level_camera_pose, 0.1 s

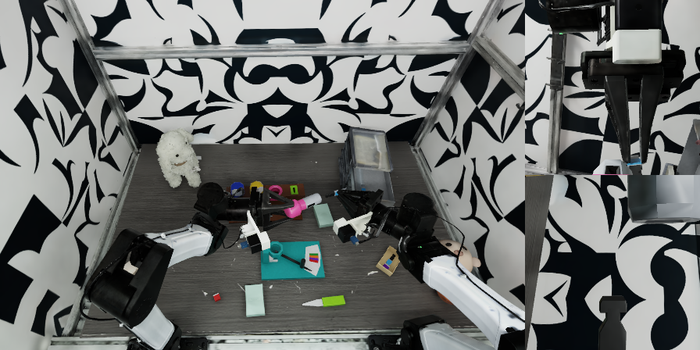R 208 637 447, -72 15 68, -5 -99 16, 12. L 63 619 389, 100 -7 -7, 6 99 -13, 40. Camera 889, 0 78 63, 100 0 0
R552659362428515568495401516012 L516655347600493493506599487040

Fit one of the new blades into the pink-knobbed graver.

R550654360425508566497400508000 L516655347600493493506599487000
